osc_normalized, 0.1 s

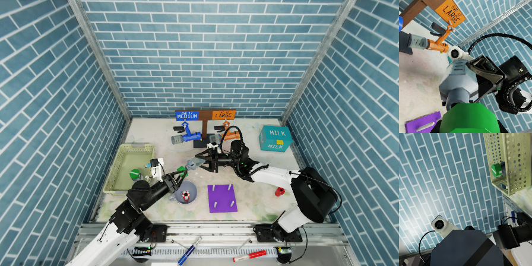R 253 61 236, 3 100 -9, -25 -8 -96, 50. L 183 127 255, 68 -73 -8, -37 -43 82, 46. Camera -128 61 883, 64 -1 -77, 0 -100 1

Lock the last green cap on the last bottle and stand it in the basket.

[-0.001, -0.001, -0.003, -0.004, 0.005, 0.000, 0.83, 0.000, 0.000, 0.000, 0.000, 0.000, 0.000, 1.00]
